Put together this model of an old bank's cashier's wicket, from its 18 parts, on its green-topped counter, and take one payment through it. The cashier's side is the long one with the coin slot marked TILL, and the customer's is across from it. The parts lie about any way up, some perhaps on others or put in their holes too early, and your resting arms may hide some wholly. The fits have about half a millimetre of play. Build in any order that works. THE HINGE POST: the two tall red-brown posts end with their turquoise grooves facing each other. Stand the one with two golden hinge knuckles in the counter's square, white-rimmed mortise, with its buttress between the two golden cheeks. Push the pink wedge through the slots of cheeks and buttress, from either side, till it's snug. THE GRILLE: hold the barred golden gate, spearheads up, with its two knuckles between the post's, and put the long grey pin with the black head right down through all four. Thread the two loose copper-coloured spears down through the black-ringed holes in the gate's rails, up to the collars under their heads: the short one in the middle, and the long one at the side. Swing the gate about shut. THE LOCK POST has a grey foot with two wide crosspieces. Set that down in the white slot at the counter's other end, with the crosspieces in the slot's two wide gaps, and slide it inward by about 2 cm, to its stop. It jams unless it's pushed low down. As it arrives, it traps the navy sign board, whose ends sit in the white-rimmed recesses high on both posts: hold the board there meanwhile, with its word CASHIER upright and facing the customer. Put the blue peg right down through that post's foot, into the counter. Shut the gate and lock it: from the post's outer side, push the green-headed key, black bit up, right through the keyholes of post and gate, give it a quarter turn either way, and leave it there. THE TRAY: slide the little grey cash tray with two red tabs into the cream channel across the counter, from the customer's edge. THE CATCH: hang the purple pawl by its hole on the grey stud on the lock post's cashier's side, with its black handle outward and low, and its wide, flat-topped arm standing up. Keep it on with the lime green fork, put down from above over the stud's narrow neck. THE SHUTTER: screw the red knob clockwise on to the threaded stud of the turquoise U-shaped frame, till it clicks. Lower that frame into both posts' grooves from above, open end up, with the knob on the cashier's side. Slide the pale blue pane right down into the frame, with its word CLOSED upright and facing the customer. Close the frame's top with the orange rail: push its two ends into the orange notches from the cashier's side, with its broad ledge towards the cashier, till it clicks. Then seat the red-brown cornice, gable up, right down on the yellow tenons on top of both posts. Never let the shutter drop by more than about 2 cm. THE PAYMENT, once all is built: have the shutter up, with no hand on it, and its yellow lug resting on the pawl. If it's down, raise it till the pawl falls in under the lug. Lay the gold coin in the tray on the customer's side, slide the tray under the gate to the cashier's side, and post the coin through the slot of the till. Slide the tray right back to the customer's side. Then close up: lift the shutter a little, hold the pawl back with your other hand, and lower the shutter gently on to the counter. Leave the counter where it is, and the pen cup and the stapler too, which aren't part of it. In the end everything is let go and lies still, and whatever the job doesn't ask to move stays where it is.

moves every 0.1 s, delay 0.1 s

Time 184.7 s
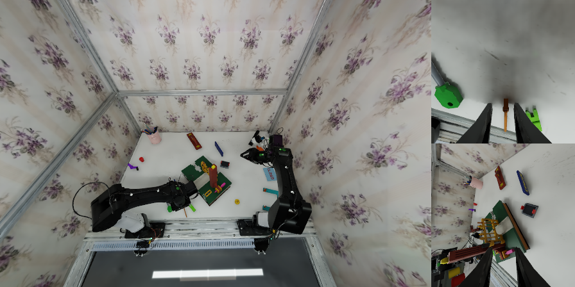C550 R538660364431558542569571514030 L452717312497600504590501543030

L502503502
L502500502
hold
L500500501499501500470
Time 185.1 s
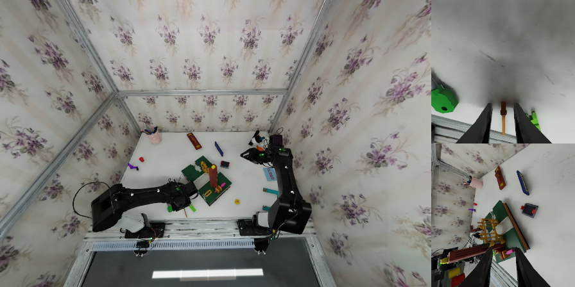C550 R538660364431558542569571514030 L452718312498600505590499543030

L500500501499501500470
L500500501499501500489
L500500501499500500493
L500500501500500500493
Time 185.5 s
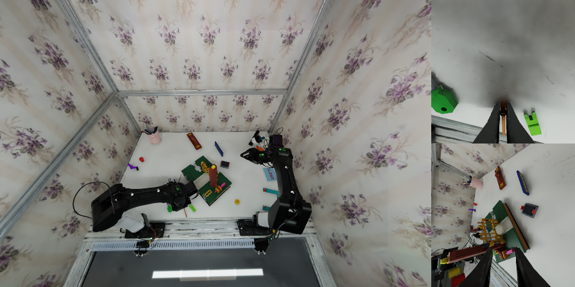C550 R538660364431558542569571514030 L452718312498600505591499542008

L500500500500500500493
L500491500
L500482500
L500474500
L501468501
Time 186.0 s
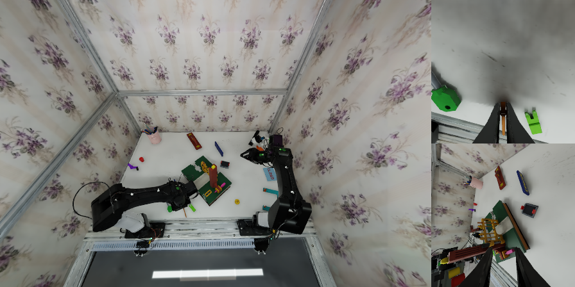C550 R538660364431558542569571514030 L452716312497600504591501542008

L500474500
L498483499
L497491497
L499493498
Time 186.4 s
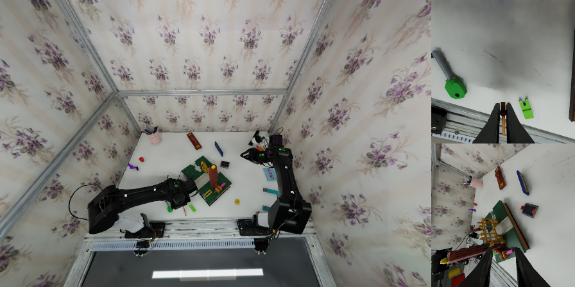C550 R538660364431558542569571514030 L452711312497600504591501542008

L501493500
L502493500
L502493501
L503494501
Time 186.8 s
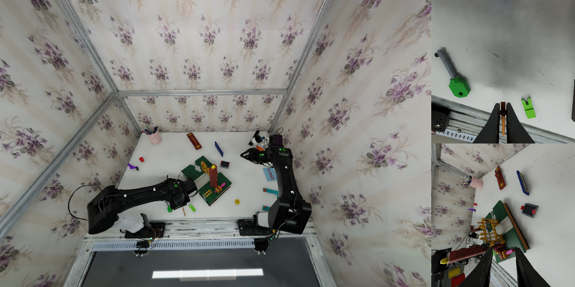C550 R538660364431558542569571514030 L452710312497600504591501542008

L502497500
hold
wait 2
R489508498503494497500 L504489505502502497493
R478517495506488494500 L509478510505505494493
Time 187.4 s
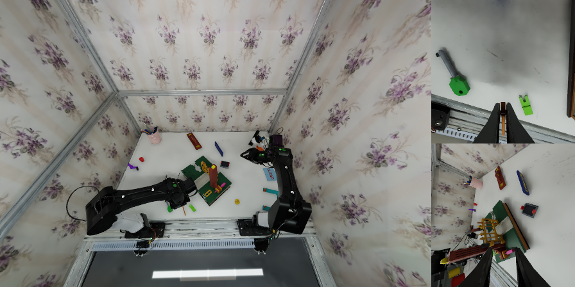C550 R538660364431558542569571514030 L452709312498600505591499542008

R473523493507485492500 L513466514508507490493
R472526491507484491500 L514460516509508489493
R479521494508487492500 L510464515509508491493
R481520494508488492500 L509464514509509492493
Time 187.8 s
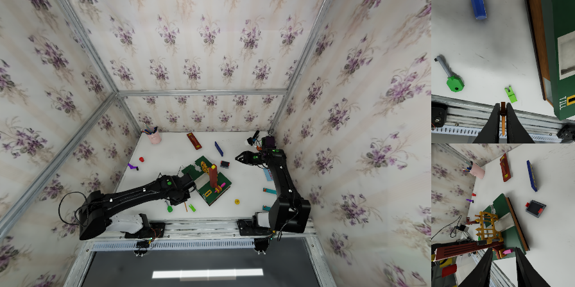C550 R530665361428560535569567528030 L457698316510599513592486536008

R480521492508488492500 L508464514510509492493
R480520491508488492500 L508464514510509491493
R480520490508488492500 L508461515512509490493
R480519489509487493500 L508460515513510490493
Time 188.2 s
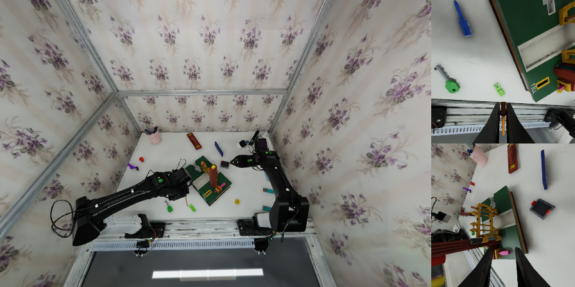C550 R524671359428563529569560541030 L459686320521595521593474527008

R482517490509489493500 L508465513512509492493
R482518488510488493500 L510463515514510491493
R481519487511487493500 L510461516515510491493
R484516488509488494500 L509466516513509492493
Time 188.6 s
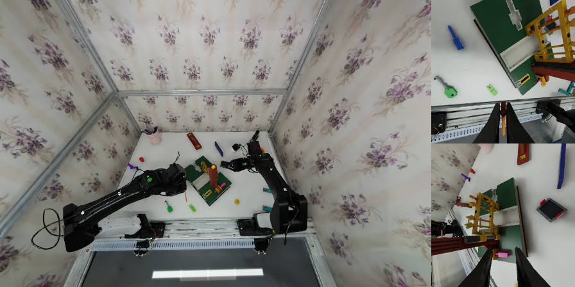C550 R517677355428565523565552555030 L460674323532590531592463514008

R490510493507493496500 L512462519516510490493
R497505498505497497500 L515460521518511490493
R499505498503499498500 L515468517516509491493
R499504497 L519463521518510490493
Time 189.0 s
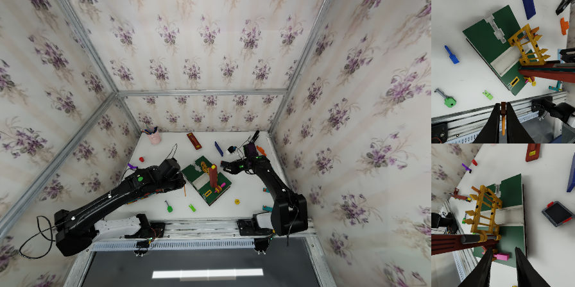C550 R515679354428566522563548561030 L461664327540583539590456502008

R499504496 L522461525521511489493
R499504496 L526458532525511488493
R499503496 L530456536527512487493
R499501498 L534459539529512488493
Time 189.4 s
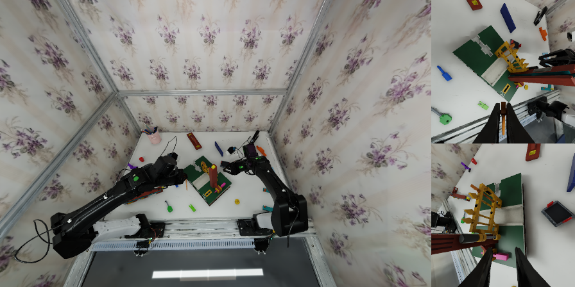C550 R514679354429567522563547562030 L464658332547575547587452489008

L537463542530512489493
L540471544530512491493
L540480546530511492493
L539486545530511493493
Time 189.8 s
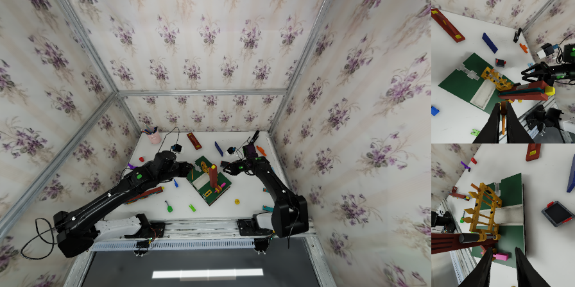C550 R514680353429567522563546562030 L473651345557557559582453467008

L539485543532510492493
L537484537533511492493
L534483532534511491493
L528482525533511492493
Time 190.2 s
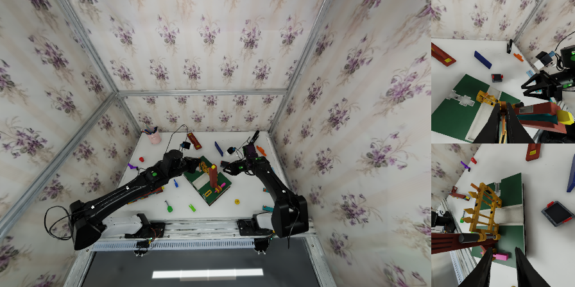C550 R514680353429567522563546562030 L480654354562544565578460452008

L524481520533510492493
L520480513531510493493
L516481508529509493493
L512481505525508494493
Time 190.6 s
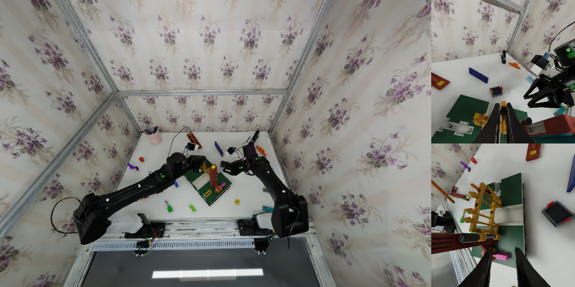C550 R514680353429567522563546562030 L486655359568528567573472438008

L509482502522507495493
L507484501519507495493
L506488499518506496493
L505492498517506497493
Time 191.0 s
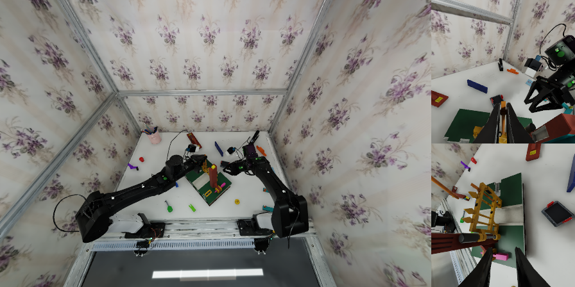C550 R514680353429567522563546562030 L487654359572517567569481430008

L505494496516506498493
L504493495517507498493
L503493494517507498493
L502497494516506497493
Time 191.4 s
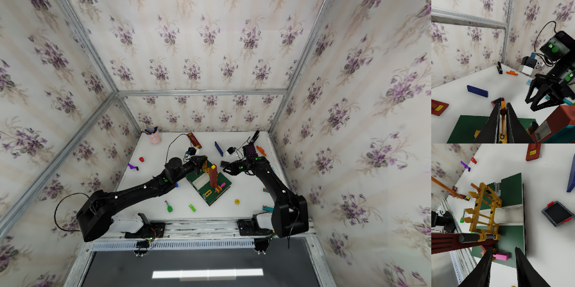C550 R514680353429567522563546562030 L488655358575511565566490426008

L502499494514505497493
L503498496512504497493
L503496497510504497493
L502496498508503496493
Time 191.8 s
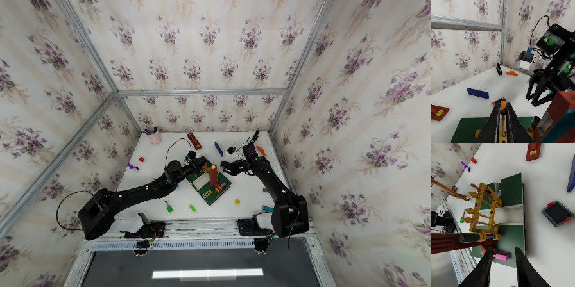C550 R514680353429567522563546562030 L488657357577508564564496423008

L502499498507503496493
L502503498506503496493
L502504498505502497493
L501500498505502497493
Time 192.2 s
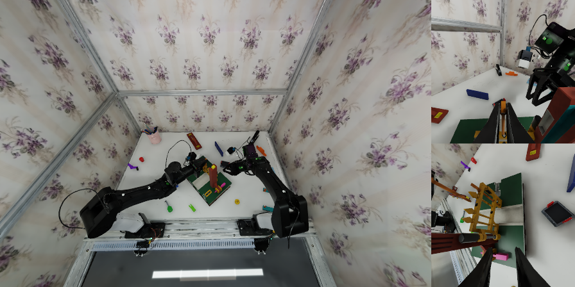C550 R514680353429567522563546562030 L488659357577506563563497423008

L501495498506502496493
L501494499506502496493
L501495499505502497493
L501496498505502497493
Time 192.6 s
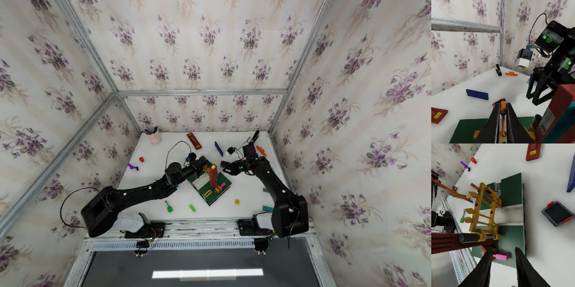C550 R514680353429567522563546562030 L488660357577505563563497423008

L501496498505502497493
L501496499504502497493
L501494499504501497493
L500492499503501498493
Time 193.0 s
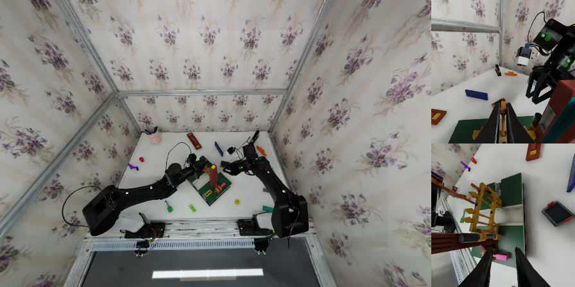C550 R514680353429567522563546562030 L488661357578504562562498422008

L500493499
L500496500
L499497500
L499498500
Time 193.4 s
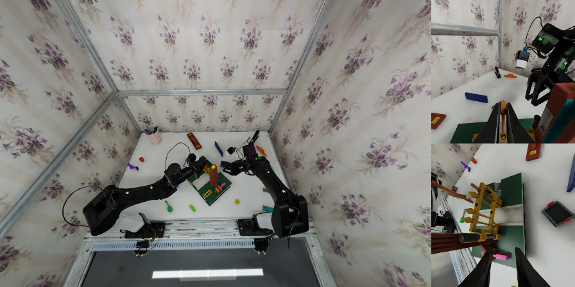C550 R514680353429567522563546562030 L489659357579502562562499421008

L499498500
L500498500
L500498500
L500498500
L500498500
L500498500
L500498500
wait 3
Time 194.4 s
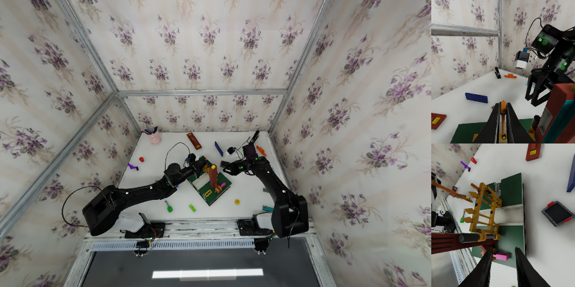C550 R514680353429567522563546562030 L488659357579501562562499421008

hold
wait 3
L500499500499499498493
L500500499498498496493
L500504499499499496493
